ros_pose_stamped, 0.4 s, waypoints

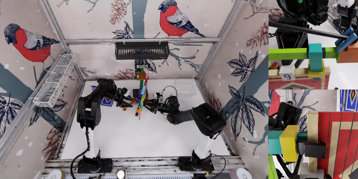R 340 -11 175, 29 96 -1, -1 -1 -100, 25. L 318 78 217, -28 -92 -28, -95 31 -4, 38. Camera -126 65 876, 65 -1 -76, -2 -100 -1
right_pose: {position: {x: 0.3396, y: -0.0110, z: 0.1746}, orientation: {x: -0.703, y: 0.108, z: -0.102, w: 0.695}}
right_gripper: {position: 0.0255}
left_pose: {position: {x: 0.3180, y: 0.0784, z: 0.2166}, orientation: {x: 0.460, y: -0.655, z: 0.367, w: 0.474}}
left_gripper: {position: 0.0378}

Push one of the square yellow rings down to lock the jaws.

right_pose: {position: {x: 0.3397, y: -0.0110, z: 0.1747}, orientation: {x: -0.703, y: 0.108, z: -0.102, w: 0.695}}
right_gripper: {position: 0.0000}
left_pose: {position: {x: 0.3161, y: 0.0817, z: 0.2083}, orientation: {x: 0.475, y: -0.650, z: 0.343, w: 0.484}}
left_gripper: {position: 0.0389}
